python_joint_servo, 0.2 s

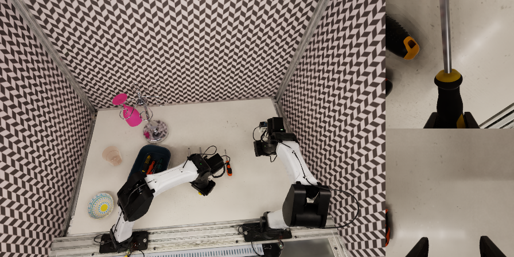R joints -7 85 65 -51 -3 -8, 327 -338 131, 34 0 -94, 1 -100 0, 50. L joints -61 117 92 -63 6 -17, 181 -48 66, -7 -8 -99, -68 -72 11, 25. Camera -93 -8 993, 55 -1 -84, -7 -100 -3
right.servo_j([-0.124, 1.479, 1.138, -0.882, -0.052, -0.131])
right.gripper.move(0.050)
left.servo_j([-1.060, 2.039, 1.607, -1.099, 0.097, -0.305])
left.gripper.move(0.025)

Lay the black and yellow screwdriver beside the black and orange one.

left.servo_j([-1.015, 2.165, 1.817, -1.161, 0.128, -0.515])
left.gripper.move(0.000)
